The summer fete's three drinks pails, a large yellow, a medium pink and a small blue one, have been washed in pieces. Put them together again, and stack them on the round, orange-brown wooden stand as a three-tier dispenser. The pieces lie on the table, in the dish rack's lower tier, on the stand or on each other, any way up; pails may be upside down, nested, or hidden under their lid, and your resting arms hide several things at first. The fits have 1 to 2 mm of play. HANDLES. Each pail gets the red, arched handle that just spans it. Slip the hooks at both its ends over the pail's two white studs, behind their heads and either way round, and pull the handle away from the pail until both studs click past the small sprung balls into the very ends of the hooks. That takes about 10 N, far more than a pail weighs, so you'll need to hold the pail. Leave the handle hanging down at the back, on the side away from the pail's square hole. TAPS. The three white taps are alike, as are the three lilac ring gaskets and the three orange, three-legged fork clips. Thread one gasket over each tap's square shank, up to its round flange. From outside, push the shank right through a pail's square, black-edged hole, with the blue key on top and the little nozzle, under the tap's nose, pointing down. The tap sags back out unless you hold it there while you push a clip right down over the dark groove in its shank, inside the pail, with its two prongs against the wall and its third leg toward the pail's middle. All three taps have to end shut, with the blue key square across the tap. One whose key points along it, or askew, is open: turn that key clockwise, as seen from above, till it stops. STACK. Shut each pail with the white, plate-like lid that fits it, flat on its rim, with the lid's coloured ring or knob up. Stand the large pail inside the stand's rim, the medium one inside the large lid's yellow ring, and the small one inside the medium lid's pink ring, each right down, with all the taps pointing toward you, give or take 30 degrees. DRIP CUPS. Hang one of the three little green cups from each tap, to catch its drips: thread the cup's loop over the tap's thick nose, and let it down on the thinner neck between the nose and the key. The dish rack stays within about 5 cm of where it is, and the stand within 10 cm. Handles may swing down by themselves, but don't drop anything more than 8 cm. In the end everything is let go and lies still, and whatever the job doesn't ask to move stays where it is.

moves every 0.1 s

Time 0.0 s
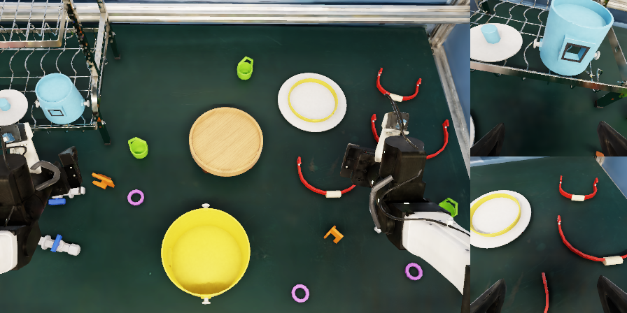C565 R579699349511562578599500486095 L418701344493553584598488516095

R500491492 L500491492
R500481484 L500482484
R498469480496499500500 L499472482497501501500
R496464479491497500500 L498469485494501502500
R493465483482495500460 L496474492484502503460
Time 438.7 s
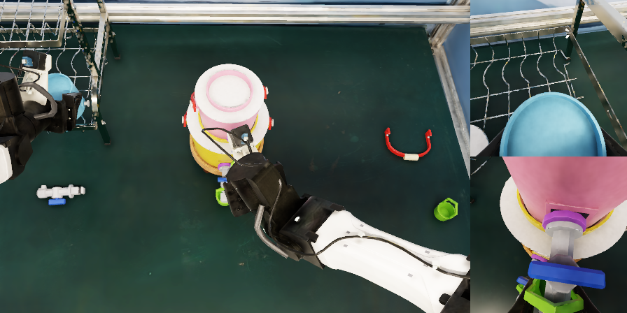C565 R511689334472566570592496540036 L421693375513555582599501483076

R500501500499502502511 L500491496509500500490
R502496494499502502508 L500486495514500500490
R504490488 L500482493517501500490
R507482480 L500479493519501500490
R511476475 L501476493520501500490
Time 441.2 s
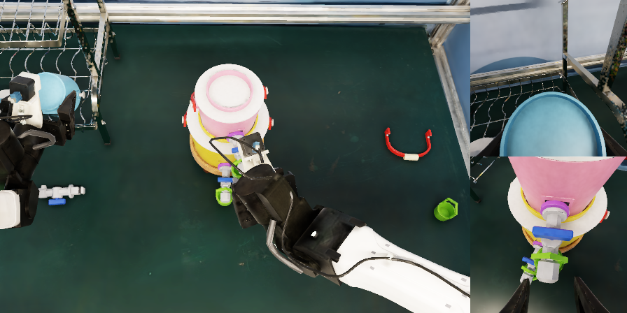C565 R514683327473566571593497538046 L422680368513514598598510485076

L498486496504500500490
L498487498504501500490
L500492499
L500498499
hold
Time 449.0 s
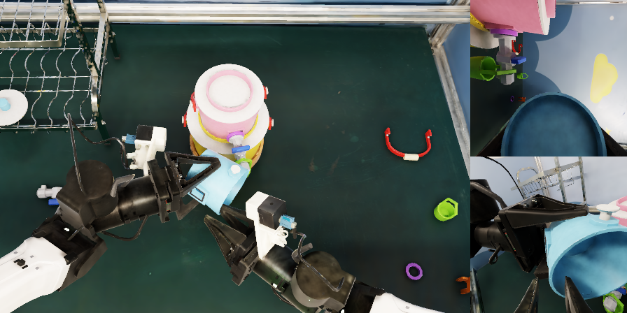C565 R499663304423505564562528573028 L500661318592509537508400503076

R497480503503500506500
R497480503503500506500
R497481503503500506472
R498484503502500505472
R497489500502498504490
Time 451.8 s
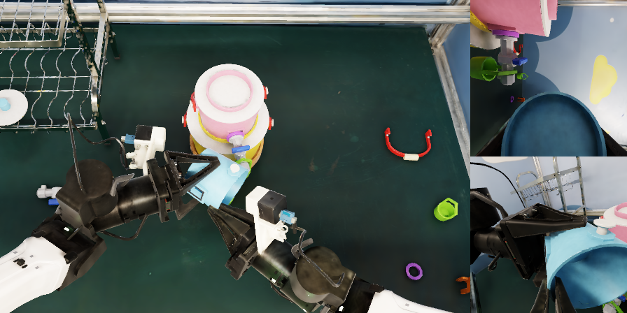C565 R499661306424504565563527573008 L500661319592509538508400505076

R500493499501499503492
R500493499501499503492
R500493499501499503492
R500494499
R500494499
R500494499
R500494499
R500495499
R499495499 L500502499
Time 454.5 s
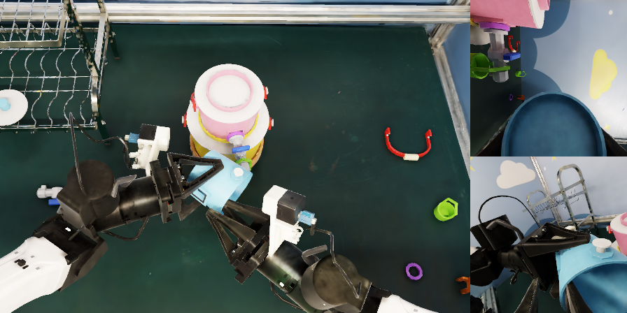C565 R500653302423492563555540573027 L501660317593508535508400502076

R514523493504505485500 L497504503497498501490
R511522496504505486500 L497501504
R510521497504504486500 L497500504
R511525499504505485500 L499495502
R513532500503506483500 L501490499504501497490
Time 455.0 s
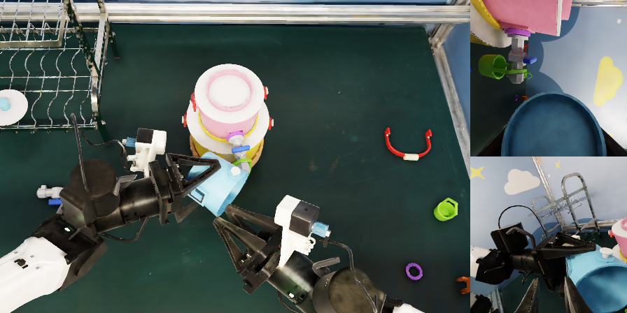C565 R503650299422487562553540575027 L500663318592513537511401508076

R513535500502507482500 L502488498505502497490
R512535502502507482500 L502489498505502497490
R509536505501507481500 L502489498504502497490
R507538507501507480500 L502491498503501498490
R506539507500507480500 L502494498502501498490
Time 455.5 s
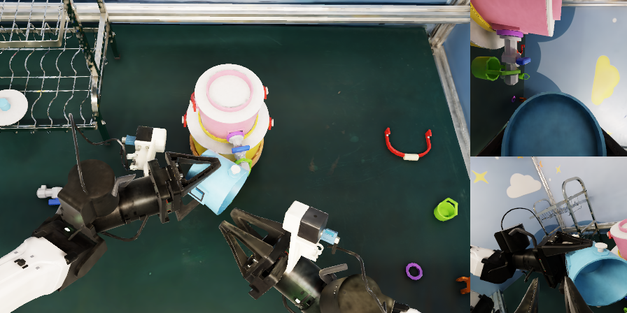C565 R505649297423485562552541575027 L500662319592510538509401505076

R506539507500506480500 L501495498
R505539506500506480500 L501496498
R504536505500505481500 L501499498
R503529505500504484500 L501500498
R501522503500502487500 L501500498
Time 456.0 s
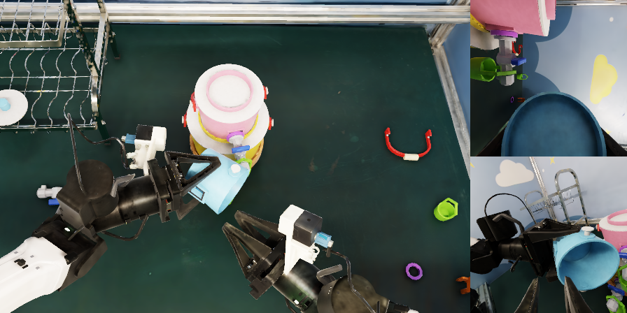C565 R506655298425493565560533573027 L500661319592509538508400504076

R500515502500501491500
R500510501500501495500
R500505500
R500503500
hold
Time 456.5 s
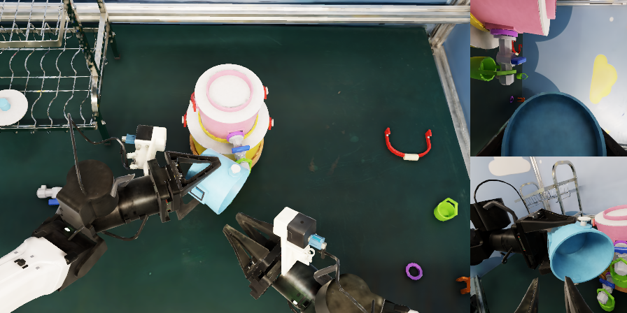C565 R506659299425497566563529572027 L500661319592509537508400504076

hold
hold
hold
R499498499
R500497499
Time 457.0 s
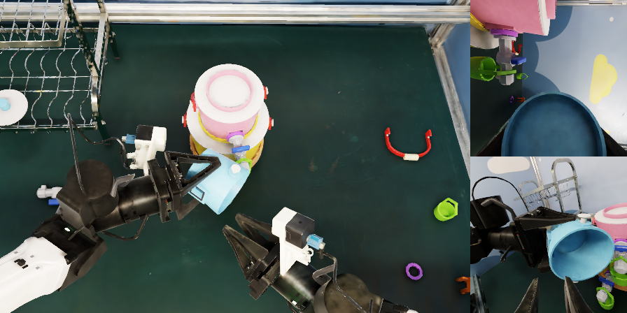C565 R506659299425498566563529572027 L500661319592509537508400504076

R500497499
R494495505499499501500
R489495509
R485494512498499500500
R488487510
R490482509500499504500
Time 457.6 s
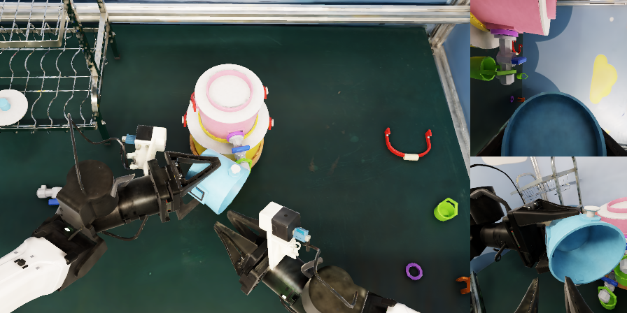C565 R503662301425502566564528571027 L500661319592509537508400504076

R491484508500499504500
R490487509500499503500
R492487507501499503500
R492486507501499504500
R492485508501499504500
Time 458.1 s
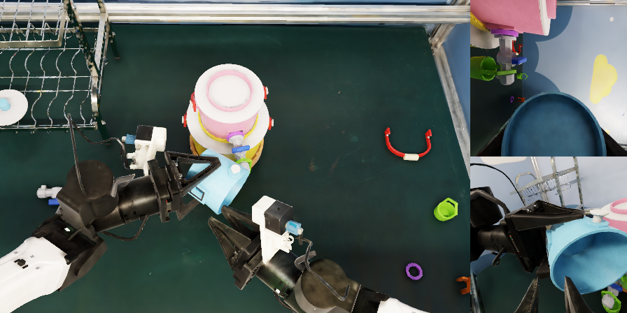C565 R501662303425503566564529571027 L500661319592509537508400504076

R490485509501499504500
R492485508502499504500
R494485505502499504500
R496486504502499504500
R497486504501499504500
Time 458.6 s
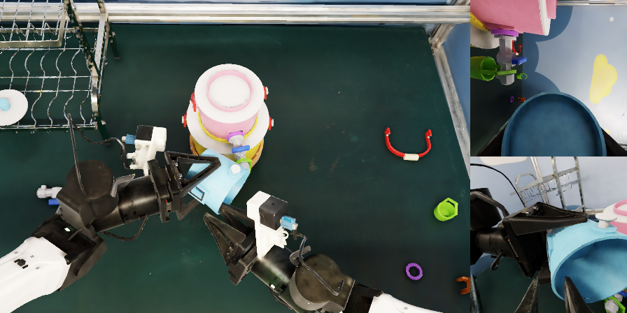C565 R499661304425503566564529571027 L500661319592509537508400504076

R497486504501499503500
R497487504501500503472
R497490502501500502472
R498495500500499501490
R498494499500499502495 L500499502
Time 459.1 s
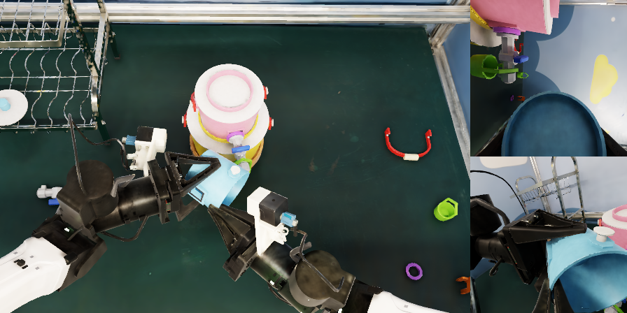C565 R499660305425502567564528571005 L500661318592510537508400506076

R498494499500499503495 L500498502
R498494499500499503495 L500498501
R498494499500499503495 L500498501
R498494499 L500498501
R498494499 L500498501
R499495499 L500498501
R499495499 L500498500
R499495500 L500498500
R499495499
R499495499 L501498500
R499495499 L501498500
R500495500
R500495500
R499495499 L501498500
R499495499
R500495499
R500495500 L501498500502501500514
R500495500 L501498500502501500512
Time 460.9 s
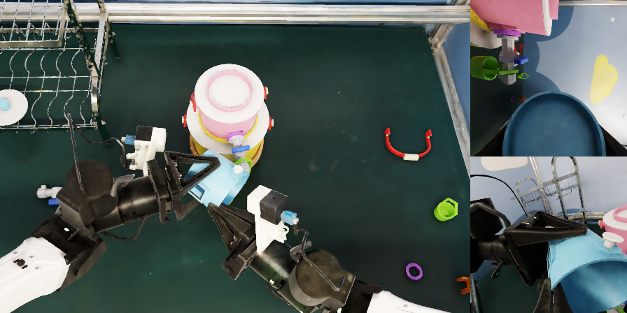C565 R498657305425499566562533572004 L500660319592508537508400502083

R500498500 L500499500501500500508
R503512501502502493496 L500505500496500501500
R504516502502503490496 L500510500493500502500
R504517502502503490496 L500511500492500502500
R504516502502503490496 L491509496492500502500
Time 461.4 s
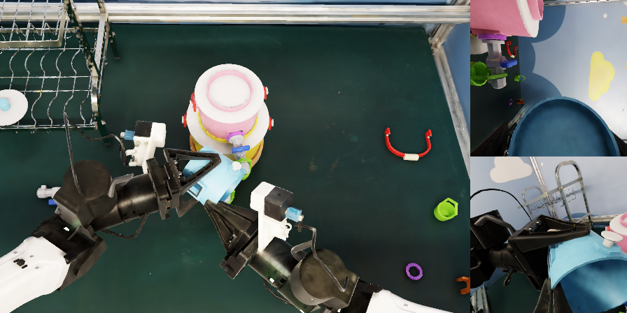C565 R497655305424496565559535572004 L500659319592506538507400499087

R504515502501502492496 L484507493492500501500
R503512501501502494496 L483505491493500501500
R503512501499501495496 L482506492495500500500
R503510501498501496496 L484507493495500500500
R502508501498501498496 L485508494496500501500
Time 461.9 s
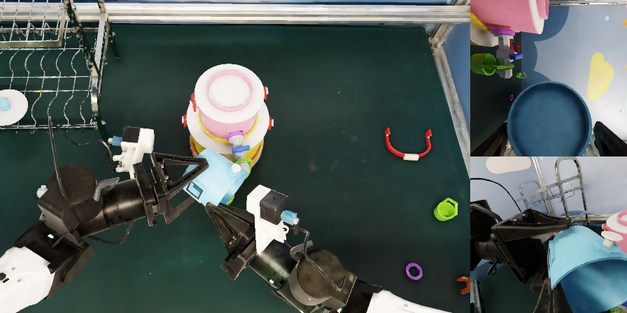C565 R498657305424499565562530573004 L495658316592508538508400503087

R501504500 L486506494497500500500
L488504494
L488506495
L488505495
L489505496
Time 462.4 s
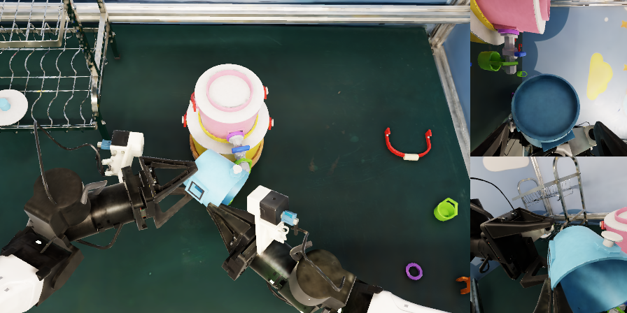C565 R498658305425500566563530572004 L491658314592508538507400503087

L492505496
L495506497
L496506498
L496506499
L496505499
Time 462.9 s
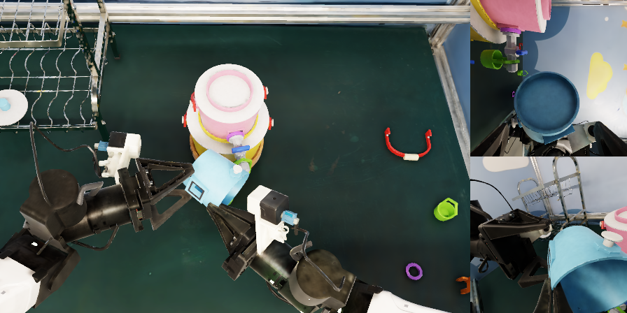C565 R498658305425500566563530572004 L491658314592508537508400504087

L497504499
L498501499
hold
hold
hold
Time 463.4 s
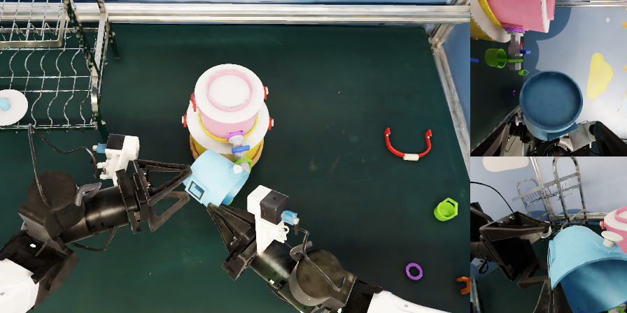C565 R498658305425500566563530572004 L490659314592509537507400505087

hold
hold
R494501502502500495496 L491501505497496503460
R487503505504499489496 L482503509494492505460
R479505508506498482496 L472507515490487509460
R474505511508497477496 L468511519487484511479
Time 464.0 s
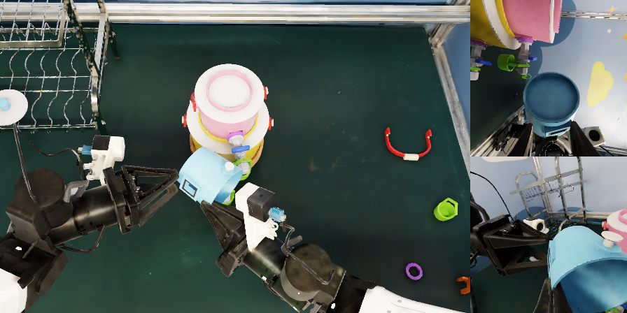C565 R495659307425505566565523573004 L483660315589514544510401512033

R473508511509496474496 L466516520485483513490
R474512510509495472496 L464520519483482514500
R475516508508494470496 L464524516482481514500
R475517508508493470496 L464524515482481514500
R476518507508492470496 L464524512482481514500
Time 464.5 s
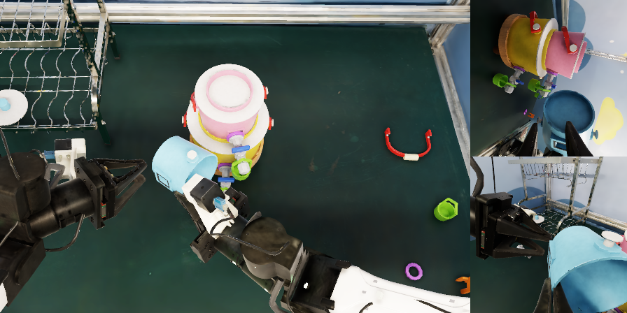C565 R485661311426520564564495576004 L469666322574536558517408536028

R478519507508491470496 L463523512482481514500
R479520506508490470496 L462523510483481514500
R481519506508489471496 L462524509483481514500
R482519505508488471496 L462525507482481515500
R483519505507488471496 L461526506481481515500
